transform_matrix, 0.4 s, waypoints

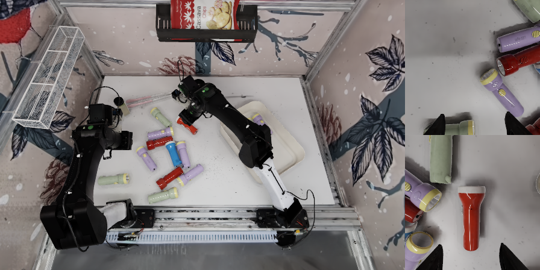R 411 73 110, 21 27 -94, 77 -64 -1, 60. L 266 330 152, 33 -1 -94, 0 -100 1, 61. Camera -90 32 911, 46 -2 -89, 0 -100 2
right matrix: 0.608 0.766 0.206 0.411 0.719 -0.642 0.267 0.073 0.337 -0.014 -0.941 0.110; gripper: 0.060
left matrix: 0.943 0.000 0.334 0.266 0.002 -1.000 -0.006 0.330 0.334 0.007 -0.943 0.152; gripper: 0.061

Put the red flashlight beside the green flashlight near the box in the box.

right matrix: 0.628 0.748 0.215 0.417 0.707 -0.664 0.243 0.083 0.324 0.000 -0.946 0.090
left matrix: 0.943 0.000 0.333 0.266 0.002 -1.000 -0.007 0.330 0.333 0.007 -0.943 0.152
